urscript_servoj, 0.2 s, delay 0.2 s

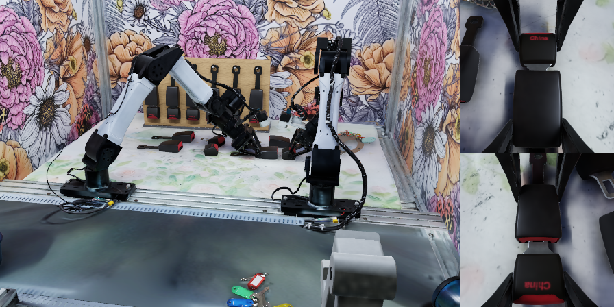R joints -2 118 73 -49 -40 -97, 347 -215 24, -3 64 -77, 100 4 -1, 50. L joints -40 129 82 -5 34 36, 343 -105 20, 3 -75 -67, -100 -4 0, 47. Camera -1079 -254 595, 91 16 -38, 17 -99 0
servoj([-0.0352, 2.0623, 1.2770, -0.8490, -0.7051, -1.6897]) # right
rq_move(116) # right
servoj([-0.6910, 2.2593, 1.4291, -0.0955, 0.5916, 0.6237]) # left
rq_move(125) # left

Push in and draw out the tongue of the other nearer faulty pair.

servoj([-0.0324, 2.0488, 1.2696, -0.8534, -0.7500, -1.6874]) # right
rq_move(229) # right
servoj([-0.6958, 2.2428, 1.4423, -0.0871, 0.6054, 0.6178]) # left
rq_move(248) # left
